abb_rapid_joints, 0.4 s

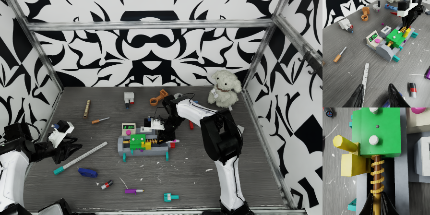R joints 27 123 93 -60 -32 -60, 328 -42 65, -23 48 -85, 97 1 -25, 10. L joints 29 61 48 -54 52 65, 248 282 195, 55 -61 -57, -75 -66 -1, 34. Camera -130 -47 861, 64 -1 -77, -1 -100 0
T_ROB_R: MoveAbsJ [26.5,122.7,93.0,-59.7,-31.9,-59.6], vmax, fine, tool0;
T_ROB_R: g_MoveTo 10.4;
T_ROB_L: MoveAbsJ [28.7,61.2,47.8,-53.8,52.0,64.5], vmax, fine, tool0;
T_ROB_L: g_MoveTo 34.3;

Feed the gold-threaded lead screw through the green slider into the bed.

T_ROB_R: MoveAbsJ [24.9,128.8,100.8,-68.2,-35.5,-61.9], vmax, fine, tool0;
T_ROB_R: g_MoveTo 0.0;
T_ROB_L: g_MoveTo 33.8;
